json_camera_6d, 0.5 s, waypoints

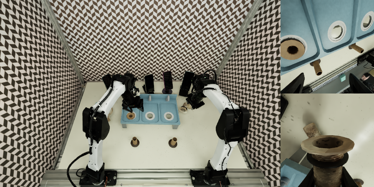R 338 83 917, -2 52 85, 47 76 -45, 37. L -20 102 832, 40 70 59, 89 -13 -45, 73. Camera 892, -1 -63 -78
{"right": {"position": [0.338, 0.083, 0.917], "rotation": [0.884, -0.387, 0.262, 0.467, 0.760, -0.451], "gripper": 0.037}, "left": {"position": [-0.020, 0.102, 0.832], "rotation": [0.238, -0.703, 0.670, 0.885, -0.127, -0.447], "gripper": 0.073}}

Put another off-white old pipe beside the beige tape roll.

{"right": {"position": [0.256, 0.092, 0.860], "rotation": [0.582, -0.577, 0.572, 0.759, 0.638, -0.129], "gripper": 0.020}, "left": {"position": [0.004, 0.095, 0.817], "rotation": [0.139, -0.629, 0.765, 0.811, -0.371, -0.453], "gripper": 0.073}}
